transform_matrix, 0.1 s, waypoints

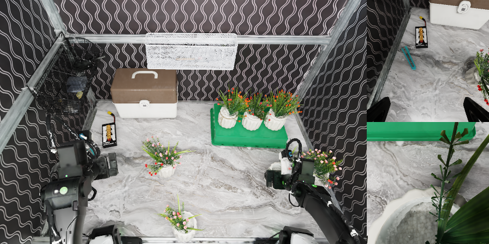R 262 -332 69, 62 0 -79, -3 -100 -2, 92. L 215 344 261, 70 13 -71, 18 -98 0, 100. Camera -129 61 894, 63 0 -77, 1 -100 1
right matrix: 0.787 -0.028 0.616 0.262 -0.031 -1.000 -0.005 -0.332 0.616 -0.015 -0.788 0.069; gripper: 0.092
left matrix: 0.696 0.180 0.695 0.215 0.129 -0.984 0.126 0.344 0.706 0.002 -0.708 0.261; gripper: 0.100

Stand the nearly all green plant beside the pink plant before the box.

right matrix: 0.686 -0.171 0.707 0.292 -0.125 -0.985 -0.118 -0.372 0.717 -0.007 -0.697 0.079; gripper: 0.086
left matrix: 0.696 0.177 0.696 0.214 0.126 -0.984 0.123 0.343 0.707 0.002 -0.707 0.261
